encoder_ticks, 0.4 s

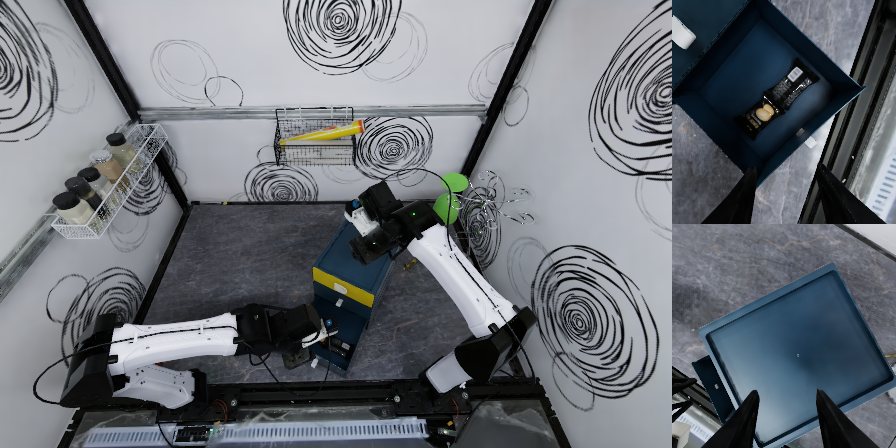R joints 31 86 99 -76 -1 -2, 285 -127 284, 38 25 -89, 55 -84 -1, 51. L joints -73 76 54 -45 -6 1, 107 23 119, 22 -34 -91, -94 -32 -11, 55. Camera -158 -36 884, 67 -3 -74, -3 -100 1
2399,3021,3172,1185,2034,2020,51,1217,2914,2660,1534,1975,2060,55

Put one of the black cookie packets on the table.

2400,3011,3169,1199,2036,2021,50,1308,3012,2764,1468,2075,2410,55
